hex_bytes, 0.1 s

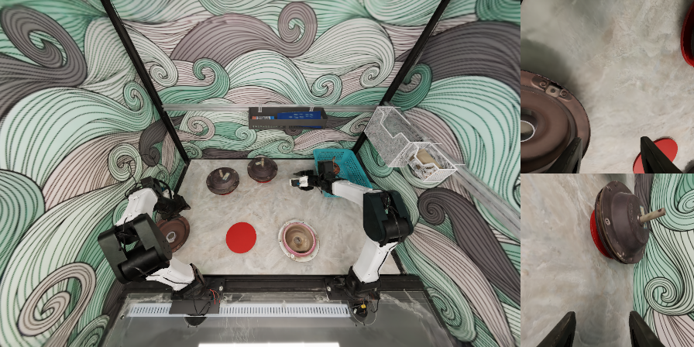R 197 675 535, -62 56 55, -6 -73 68, 46. L -362 684 347, 20 95 25, 78 -31 54, 55. Camera 795, 0 76 65, 100 0 0

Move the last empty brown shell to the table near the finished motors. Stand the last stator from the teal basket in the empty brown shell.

7A48187C58077B787F7D47EA74E80A8887DD7D1621
